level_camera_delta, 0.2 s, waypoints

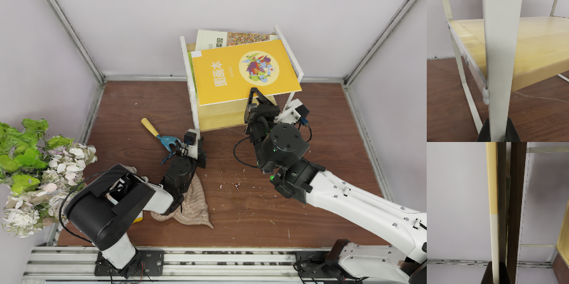R 106 424 369, -11 -5 99, 1 100 5, 4. L -43 668 370, 29 16 94, 96 0 -29, 11. Camera 769, 1 88 47, 100 -1 0

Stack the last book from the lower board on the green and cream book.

R495524513494499491496 L501502503500500501494
